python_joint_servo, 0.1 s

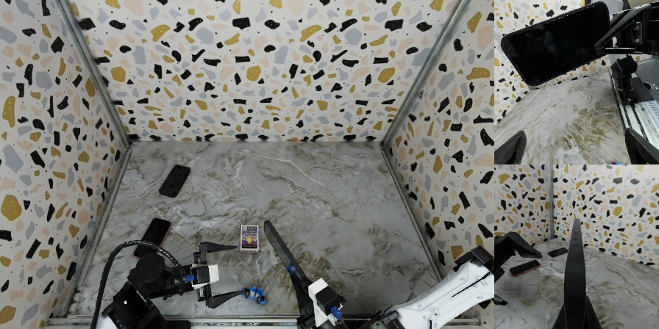R joints 117 55 35 4 88 13, 59 -55 288, 88 47 0, 47 -88 8, 10. L joints -40 18 13 3 38 19, 95 81 243, 19 -98 -2, -93 -17 -33, 92. Camera -138 62 889, 65 -1 -76, 0 -100 1
right.servo_j([2.040, 0.964, 0.606, 0.066, 1.530, 0.221])
right.gripper.move(0.010)
left.servo_j([-0.707, 0.308, 0.235, 0.046, 0.667, 0.333])
left.gripper.move(0.092)

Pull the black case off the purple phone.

right.gripper.move(0.000)
left.servo_j([-0.745, 0.332, 0.295, 0.077, 0.581, 0.068])
left.gripper.move(0.093)
